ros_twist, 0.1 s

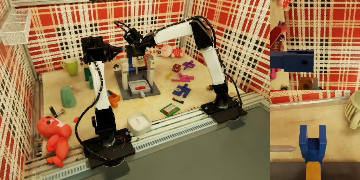R 459 2 179, 85 -12 -51, -13 -99 0, 49. L 512 65 188, 11 -99 0, -1 -1 100, 13. Camera -517 394 640, 75 -32 -58, -39 -92 0

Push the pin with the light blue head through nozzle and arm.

right_twist: {linear: {x: 0.000, y: 0.000, z: 0.000}, angular: {x: 0.00, y: 0.00, z: 0.00}}
right_gripper: {position: 0.007}
left_twist: {linear: {x: 0.022, y: -0.001, z: -0.001}, angular: {x: -0.01, y: -0.03, z: -0.02}}
left_gripper: {position: 0.000}
